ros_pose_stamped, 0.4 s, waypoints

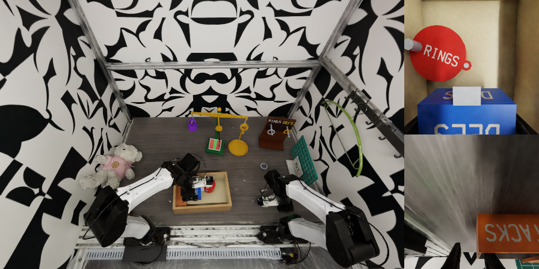R 119 -344 37, -5 -42 -91, 100 -9 -2, 24. L 180 92 94, 2 -36 -93, -100 -4 0, 80. Camera -123 63 903, 62 -1 -78, -1 -100 0
right_pose: {position: {x: 0.1189, y: -0.3442, z: 0.0371}, orientation: {x: 0.720, y: 0.660, z: -0.165, w: 0.140}}
right_gripper: {position: 0.0236}
left_pose: {position: {x: 0.1801, y: 0.0920, z: 0.0935}, orientation: {x: 0.709, y: -0.682, z: 0.133, w: 0.125}}
left_gripper: {position: 0.0799}

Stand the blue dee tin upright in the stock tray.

right_pose: {position: {x: 0.1260, y: -0.3441, z: 0.0316}, orientation: {x: 0.719, y: 0.661, z: -0.155, w: 0.150}}
right_gripper: {position: 0.0225}
left_pose: {position: {x: 0.1774, y: 0.0940, z: 0.0693}, orientation: {x: 0.710, y: -0.682, z: 0.125, w: 0.126}}
left_gripper: {position: 0.0689}
